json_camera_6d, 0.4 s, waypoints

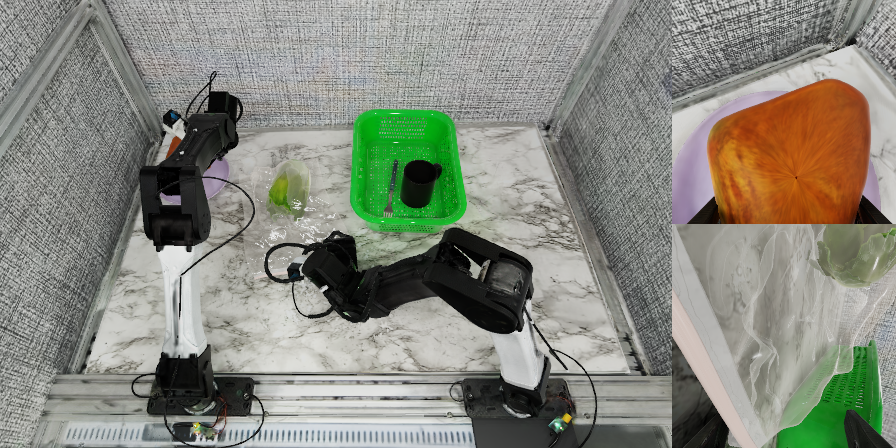R 5 57 953, -9 -45 89, -10 -89 -45, 68. L -368 -172 1057, -65 11 75, 43 -76 49, 69. Camera 863, -3 -56 -83
{"right": {"position": [0.005, 0.057, 0.953], "rotation": [-0.991, 0.130, -0.035, -0.100, -0.885, -0.454], "gripper": 0.068}, "left": {"position": [-0.368, -0.172, 1.057], "rotation": [-0.620, -0.646, -0.446, 0.434, -0.756, 0.490], "gripper": 0.069}}

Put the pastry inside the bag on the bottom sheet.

{"right": {"position": [0.004, 0.054, 0.955], "rotation": [-0.991, 0.131, -0.039, -0.099, -0.885, -0.454], "gripper": 0.069}, "left": {"position": [-0.384, -0.166, 0.998], "rotation": [-0.585, -0.714, -0.385, 0.529, -0.696, 0.486], "gripper": 0.063}}
